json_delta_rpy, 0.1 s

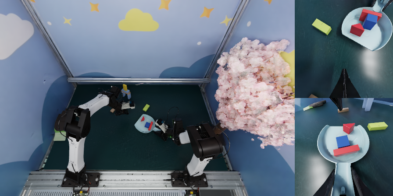R 294 -134 20, 38 75 -54, 86 -51 -10, 32. L 411 81 62, 1 -52 -85, -100 -3 0, 0. Camera -87 -57 894, 61 -1 -79, 0 -100 1

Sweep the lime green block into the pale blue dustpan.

{"right": {"position": {"x": 8.9, "y": -9.0, "z": -0.2}, "rotation": {"roll": 1.2, "pitch": -0.5, "yaw": 0.1}, "grip": 0.00}, "left": {"position": {"x": 8.0, "y": -7.8, "z": -0.6}, "rotation": {"roll": -0.2, "pitch": 0.1, "yaw": 1.0}}}
